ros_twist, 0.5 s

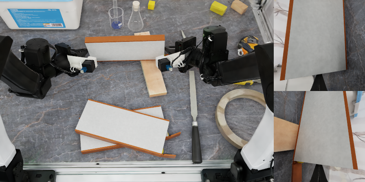R 417 -131 86, 65 64 -42, 47 10 88, 0. L 426 154 61, 73 -61 -30, -44 -8 -90, 0. Camera -119 -8 727, 50 -2 -87, -1 -100 2

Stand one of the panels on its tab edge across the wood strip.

right_twist: {linear: {x: -0.011, y: -0.007, z: -0.018}, angular: {x: -0.01, y: 0.06, z: 0.03}}
right_gripper: {position: 0.001}
left_twist: {linear: {x: -0.009, y: -0.026, z: -0.006}, angular: {x: -0.05, y: -0.02, z: -0.11}}
left_gripper: {position: 0.000}
